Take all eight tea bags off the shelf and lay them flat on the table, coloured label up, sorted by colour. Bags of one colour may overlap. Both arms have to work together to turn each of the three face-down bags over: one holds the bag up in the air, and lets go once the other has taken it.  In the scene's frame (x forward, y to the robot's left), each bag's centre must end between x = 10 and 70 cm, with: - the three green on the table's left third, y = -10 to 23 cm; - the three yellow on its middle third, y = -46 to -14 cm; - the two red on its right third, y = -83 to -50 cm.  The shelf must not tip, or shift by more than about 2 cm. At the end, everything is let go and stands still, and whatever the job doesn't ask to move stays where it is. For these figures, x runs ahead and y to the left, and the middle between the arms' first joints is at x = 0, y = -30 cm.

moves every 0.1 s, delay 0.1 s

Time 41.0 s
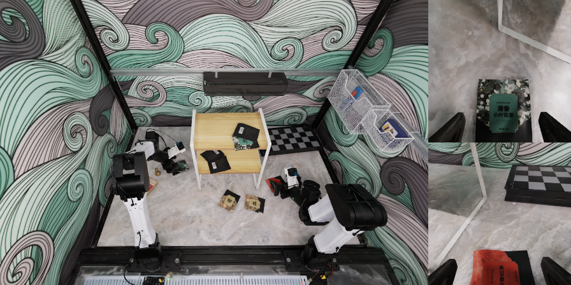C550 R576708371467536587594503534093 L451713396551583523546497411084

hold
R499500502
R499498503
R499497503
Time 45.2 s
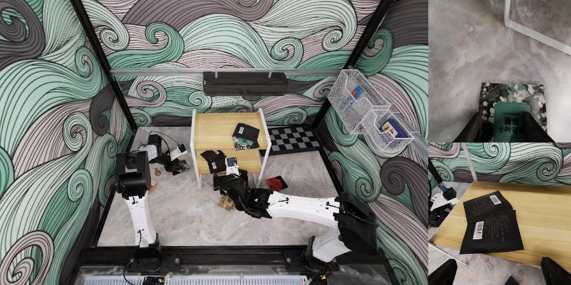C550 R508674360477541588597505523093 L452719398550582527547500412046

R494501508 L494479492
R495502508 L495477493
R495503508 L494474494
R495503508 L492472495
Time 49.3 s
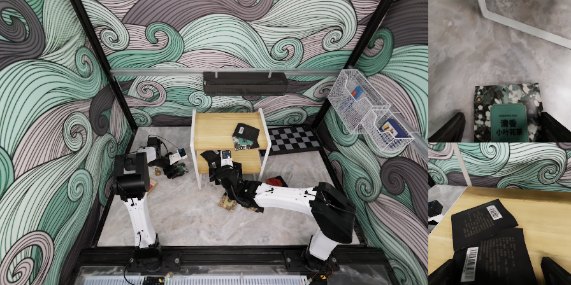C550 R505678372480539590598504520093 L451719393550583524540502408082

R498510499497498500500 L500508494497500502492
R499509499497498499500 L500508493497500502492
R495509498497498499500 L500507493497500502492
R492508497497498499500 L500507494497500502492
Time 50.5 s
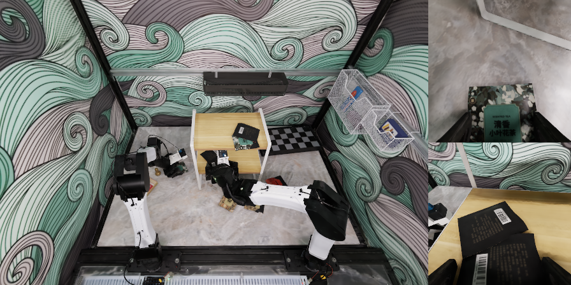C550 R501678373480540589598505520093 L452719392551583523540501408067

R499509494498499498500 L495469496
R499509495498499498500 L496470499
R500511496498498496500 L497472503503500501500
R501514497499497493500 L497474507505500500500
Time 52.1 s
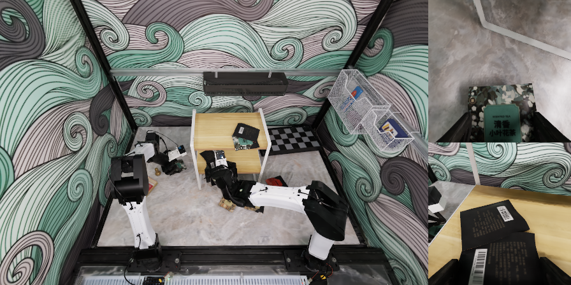C550 R500679372479539590597498523087 L451711391548585522539501408067

R503503500499500499495 L501502500
R504501500499500500506 L500503500
R505500501 L500503500
R505498500 L500503500
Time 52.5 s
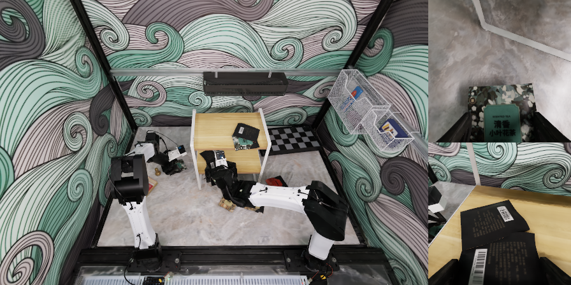C550 R500679372479539590597498524087 L451711391549584522539501408067

R504496500 L500503500
R503495499 L500503500
R503495499 L500503500
R503495499 L500503500
R504495500 L500502500
R504495500
R503494499
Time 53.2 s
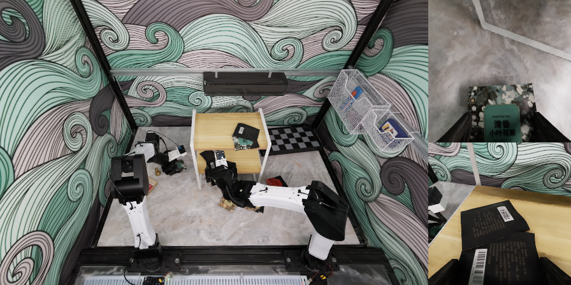C550 R500679372478539590597498524087 L451711391549584522539501408067

R502495499
R502495500
R501495501
R501495502
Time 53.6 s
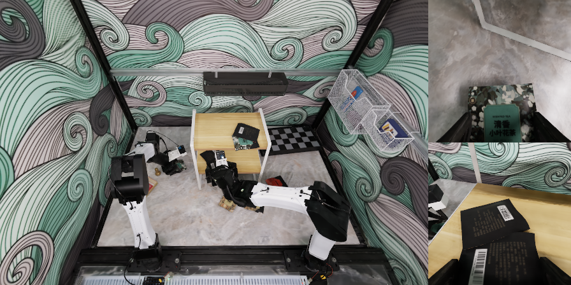C550 R500679371478541589597498525087 L451711391549584522539501408067

R501496502
R501496502
R500496502
R500496502
R500496502
R500496501
R500496501
R500496501
R500496497502502501500 L506497487
R500497492502503501500 L512492475499501500500
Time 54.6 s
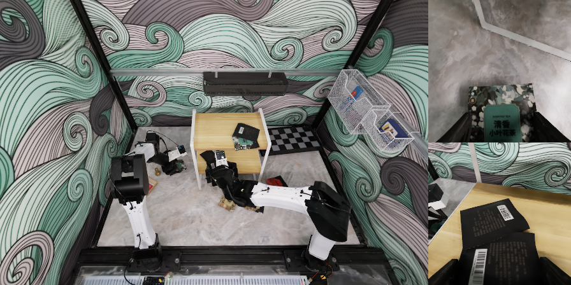C550 R500679371478541588597498525087 L451712391549584522539501408067

R500497488502504501500 L515489465499502500500
R502497486502506501500 L518480467
R501498483502506501500 L512492480503501500500
R501498482501506501500 L506510491
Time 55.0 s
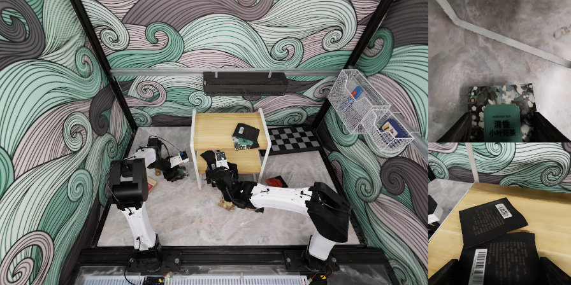C550 R501679370481540589598497522087 L455712380550585518537498407067

R501499482501506501500 L501520499
R501499482501506501500 L500521501
R501499478501508501500 L500515501
R501500473501509501500 L500509501
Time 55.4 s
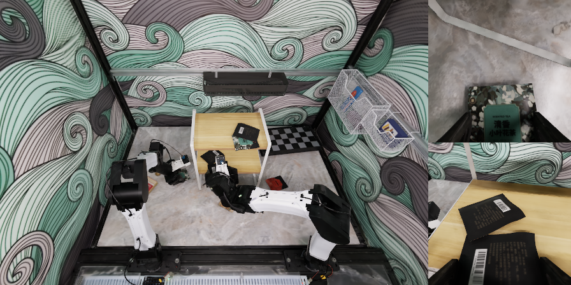C550 R502679365486540591599497517087 L456716379550585519537499407067

R501500469501510501500 L500505500
R502501469501511501500 L500504499
R503504476502509502500 L500504497499499500526
R503508484502507502500 L500503496499499500526
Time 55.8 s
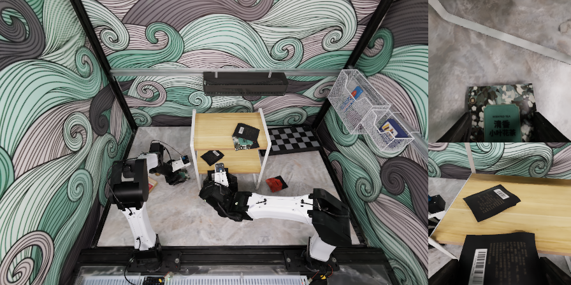C550 R501679356492541591599496511087 L456717380550584520537501407072

R502510486503506502500 L500501496499499500516
R501511485503504502500 L500499496
R500509476503503501500 L500483497
R500505470503503501500 L500467498
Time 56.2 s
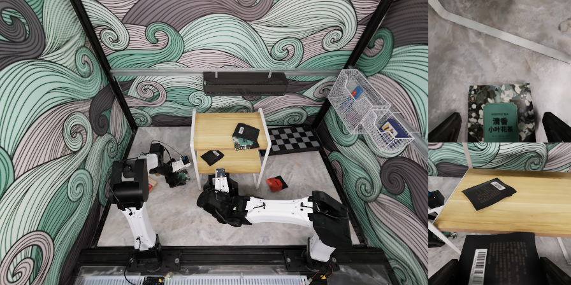C550 R502680352495542591600497507087 L456718380550584520537500407092

R501503477504503501500 L500467499
R500500482501502509500 L500469502
R499497486499501517500 L500479501
R496494487497499523500 L500486499
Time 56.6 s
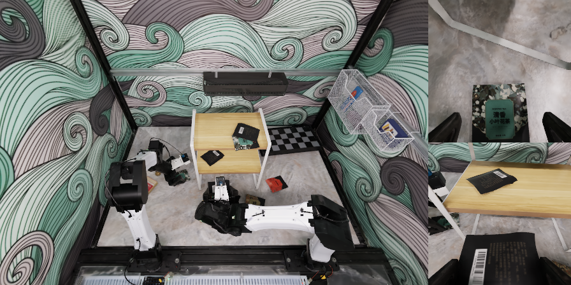C550 R502682345494543590600498507087 L456713379550585519537499407092

R490490486495496528500 L500487500
R482485490494495532500 L500487501
R478484492493495534500 L500488503
R476485495492495533500 L500490504
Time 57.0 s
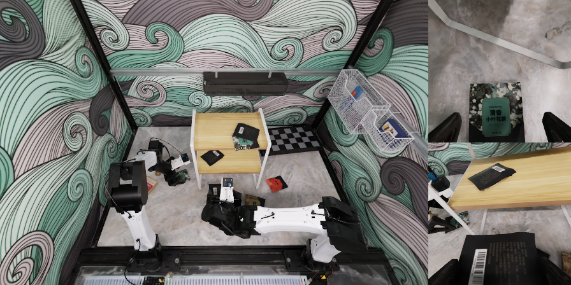C550 R502681341484546587598517509087 L456712378550585518538498407092

R476485497492495533500 L500495502
R476484499492495533500
R476483500492495534500
R476481499492494534500
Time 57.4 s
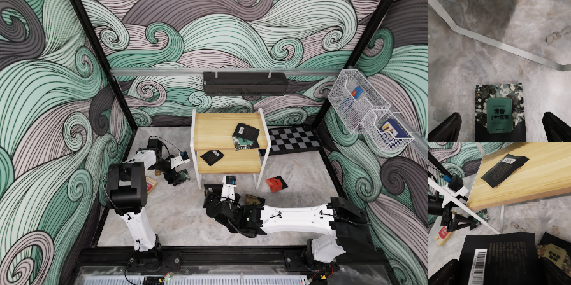C550 R498680340468549581591541511087 L456709379550584520538500407092

R475479498492494534500
R476478497492494535500
R476476496492494535500
R477476496492494535500
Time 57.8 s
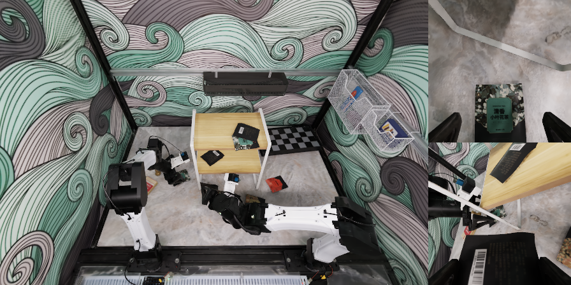C550 R493678340453547575577563509087 L456709379550584520538500407092

R477473496492494535500
R477472495491494535500
R478470495491493536500
R479469495492493536500
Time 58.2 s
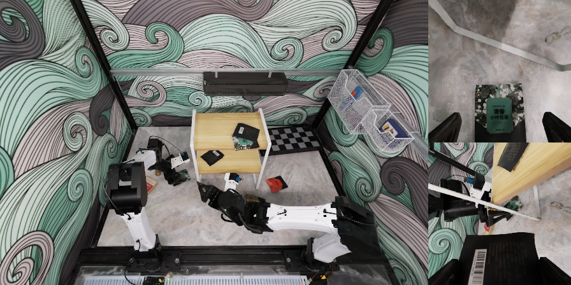C550 R489676340439541568559580504087 L456709379550584520538500407092

R479468496492493536500
R479466496492493536500
R478466496492493535500
R479470497491493534500
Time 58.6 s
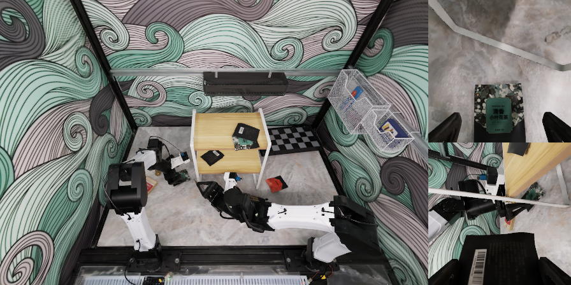C550 R485671339427530561536593497087 L456710379550584520538500407092

R479475497490493533500
R485481497493494525500
R487481496494494524500
R488480496495495523500
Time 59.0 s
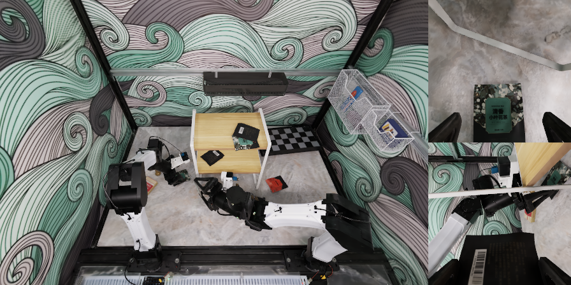C550 R481667340419518556514598489087 L456710379550584520538499407092

R488481497495495522500
R491485498497496518500
R492484497497496518500
R492482497497496519500
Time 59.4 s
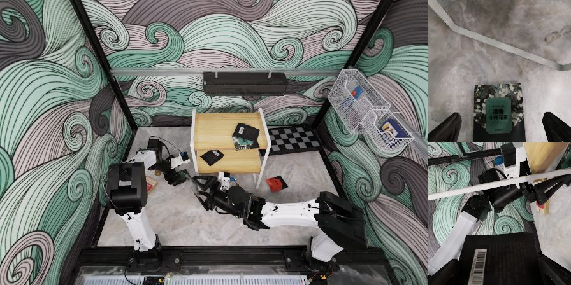C550 R478665340415510552501599483087 L456710379550584520538500407092

R491483497496495519500
R493484497497495518500
R495484497498497515500
R497484497500498512500
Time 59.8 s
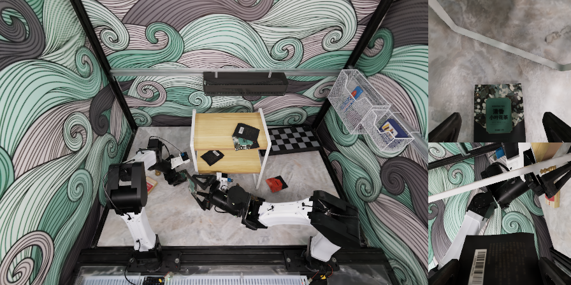C550 R476664340413504550491597478087 L456710379550584520538500407092

R498486497501498510500
R498489497502498508500
R498489497502498508500
R498491497502499507500
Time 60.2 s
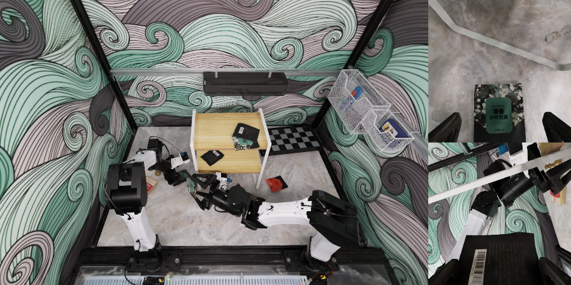C550 R476662340413501549488596476087 L456710379550584520538500407092

R498492498502499506500
R499492498502499505500
R500493498502500504500
R500495498
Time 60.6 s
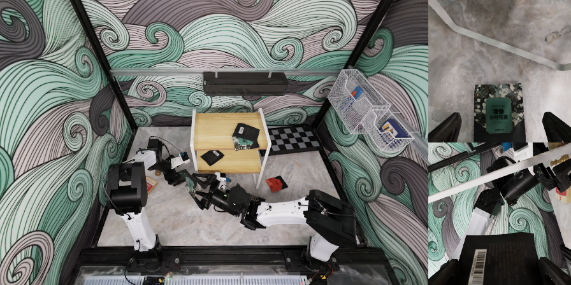C550 R475661340413497548484596477087 L456710379550584520538500407092

hold
R501502501
R501503501
R500503501
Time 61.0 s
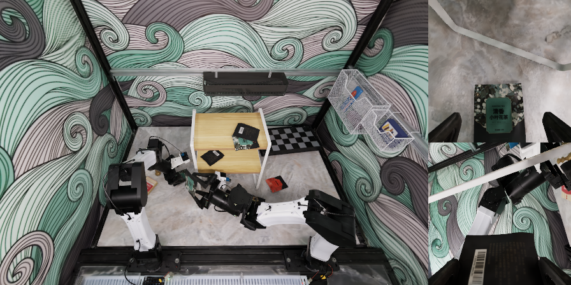C550 R476659339413494548481596478087 L456710379550584520538500407092

hold
hold
hold
hold
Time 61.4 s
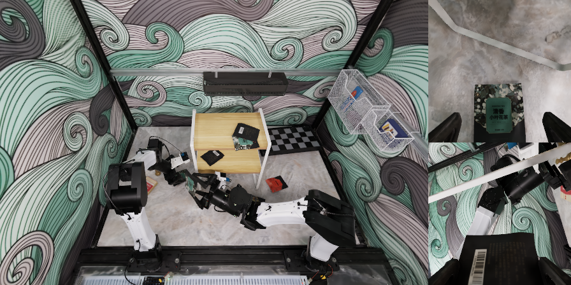C550 R476660339413494548482596478087 L456710379550584520538500407092

hold
L498488492503497493500
L497477483506493487500
L499466477509491481500
L500458481512489478500
L503457484514489476500
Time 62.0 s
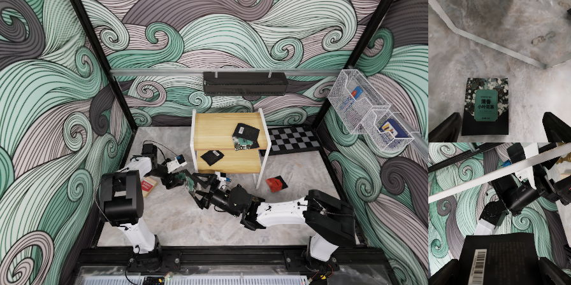C550 R476660339413494548482596478087 L455704372555579527544501410092

L505458484514489475500
L503457484514489475500
L502455485515490475500
L499453485516491475500
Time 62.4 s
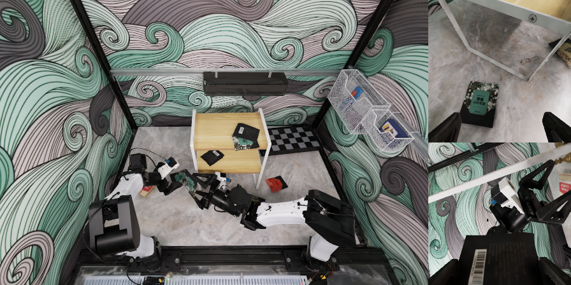C550 R476660340413495548482596478087 L455693364564562545556503417092

L498453483516492475500
L496451479515493474500
L496450476515494474500
L498448469515496474500
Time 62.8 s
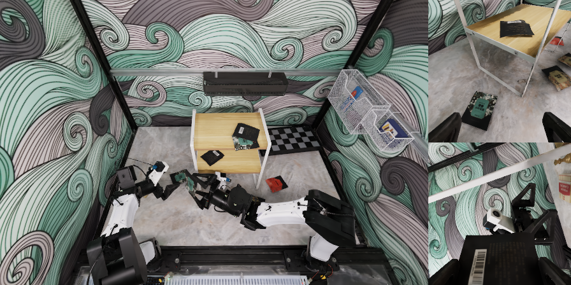C550 R476660340413495548482596478087 L453681357568539562567503426092

L500447462515498474500
L509455459511502478500
L517463460508506482500
L523471461504508485500
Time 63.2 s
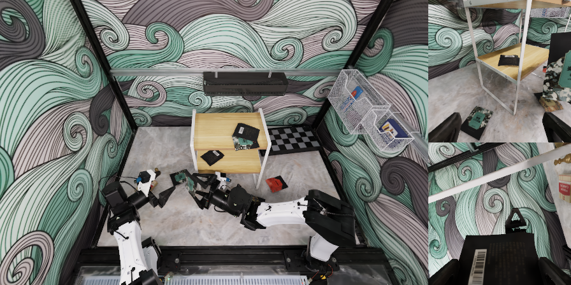C550 R476660340413495548482596478087 L452667345568514572573501431092

L529481466502510488500
L533488470500511490500
L534491475499512492500
L524492484498508494500
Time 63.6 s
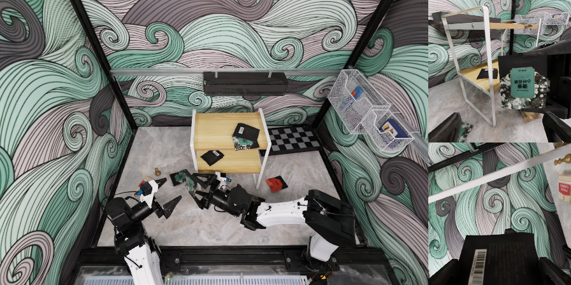C550 R476660340413495548482596478087 L460662335574504567567500426092

L517493502498502496500
L513496515497498497500
L512498521498496498500
L506498523499493499500
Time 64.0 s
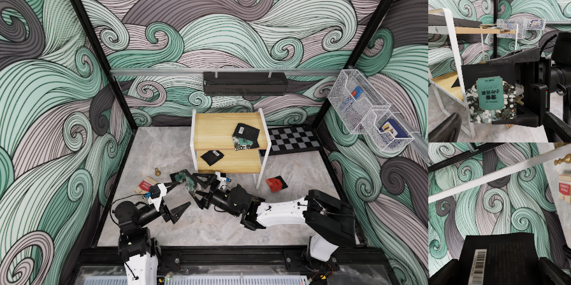C550 R476660340413495548482596478087 L471661330583501555555496417092

L501497523501491500500
L500495520502491500500
L501495518502493500500
L502495516502494500500
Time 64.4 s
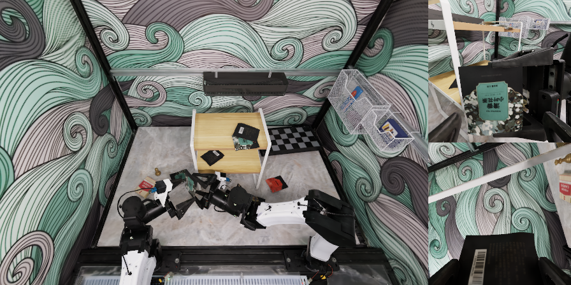C550 R476660340413495548482596478087 L474661334582502557557494418092

L501495515502494500500
L501494514503495500500
L501493513503495500500
L500493512503496500500
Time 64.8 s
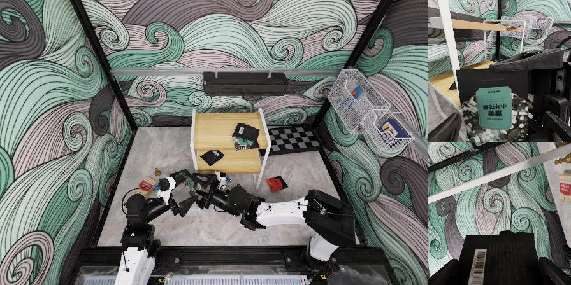C550 R476660340413495548482596478087 L476662336581502558558494419092

L498493509503496500500
L497492508503496500500
L497492506503497500500
L498492506503498500500
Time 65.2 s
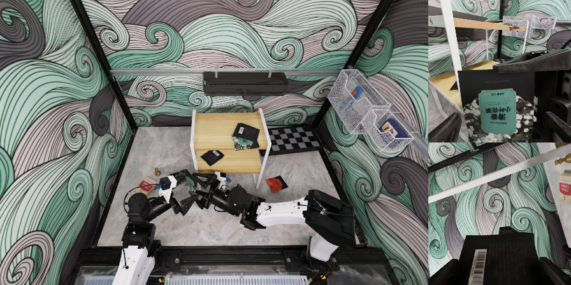C550 R476660340413495548482596478087 L476662337580503560560494420092

L498492505503498500500
L498492505503498500500
L498493503503498500500
L499493502
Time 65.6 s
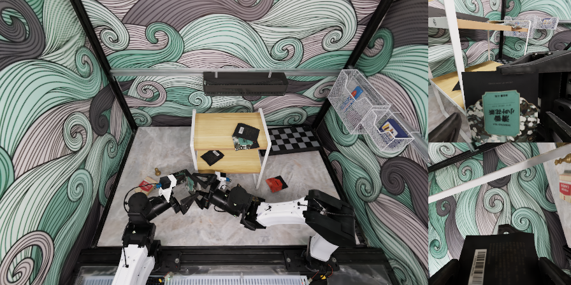C550 R476660340413495548482596478087 L476662338579502561561495421092

L500494501
L500496500
hold
hold
